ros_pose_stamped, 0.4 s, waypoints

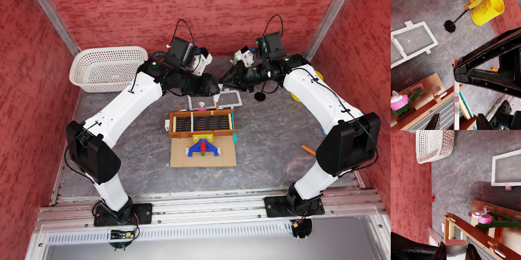R 375 -74 250, 29 76 -59, 2 -61 -79, 18. L 335 -31 257, 24 -68 -70, -46 -71 53, 35. Camera -133 34 831, 49 0 -87, -5 -100 -2
right_pose: {position: {x: 0.3753, y: -0.0739, z: 0.2503}, orientation: {x: -0.888, y: 0.056, z: -0.134, w: 0.435}}
right_gripper: {position: 0.0178}
left_pose: {position: {x: 0.3351, y: -0.0306, z: 0.2572}, orientation: {x: 0.903, y: -0.181, z: 0.200, w: 0.334}}
left_gripper: {position: 0.0353}

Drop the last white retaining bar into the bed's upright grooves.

right_pose: {position: {x: 0.3747, y: -0.0741, z: 0.2499}, orientation: {x: -0.889, y: 0.057, z: -0.133, w: 0.435}}
right_gripper: {position: 0.0000}
left_pose: {position: {x: 0.3414, y: -0.0412, z: 0.2438}, orientation: {x: 0.905, y: -0.176, z: 0.201, w: 0.332}}
left_gripper: {position: 0.0361}
